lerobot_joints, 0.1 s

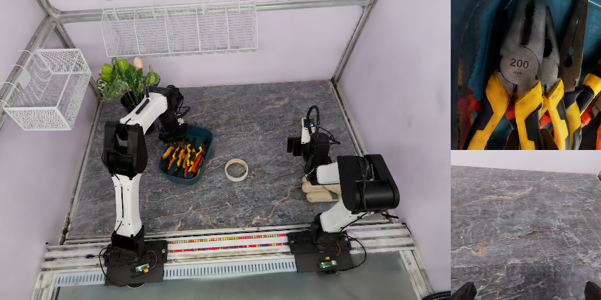R joints -1 88 20 45 0 -4, 384 -312 77, 92 -2 -39, 0 -100 6, 88. L joints -17 126 108 -79 11 -13, 370 163 67, -19 -15 -97, -3 -99 16, 14. Camera -178 8 898, 53 -2 -85, -6 -100 -1
{"right_j1.pos": -0.8, "right_j2.pos": 87.9, "right_j3.pos": 20.4, "right_j4.pos": 44.6, "right_j5.pos": 0.0, "right_j6.pos": -3.6, "right_grip.pos": 100, "left_j1.pos": -16.6, "left_j2.pos": 126.5, "left_j3.pos": 107.9, "left_j4.pos": -79.0, "left_j5.pos": 11.2, "left_j6.pos": -13.0, "left_grip.pos": 16}

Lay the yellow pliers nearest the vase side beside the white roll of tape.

{"right_j1.pos": -0.8, "right_j2.pos": 87.9, "right_j3.pos": 20.4, "right_j4.pos": 44.6, "right_j5.pos": 0.0, "right_j6.pos": -3.6, "right_grip.pos": 100, "left_j1.pos": -21.6, "left_j2.pos": 114.1, "left_j3.pos": 98.4, "left_j4.pos": -69.6, "left_j5.pos": -2.0, "left_j6.pos": -15.9, "left_grip.pos": 0}
